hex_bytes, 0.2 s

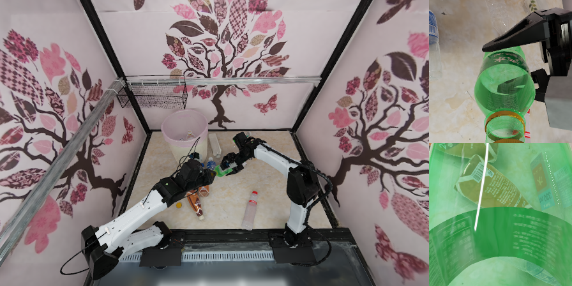R 51 741 433, -65 75 -12, -50 -31 81, 57. L -21 655 354, 55 61 57, 78 -62 -9, 28. Camera 897, -1 77 64, 100 1 0

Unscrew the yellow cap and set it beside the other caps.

8008008008008008007877BD72F76A8697E586FCDB
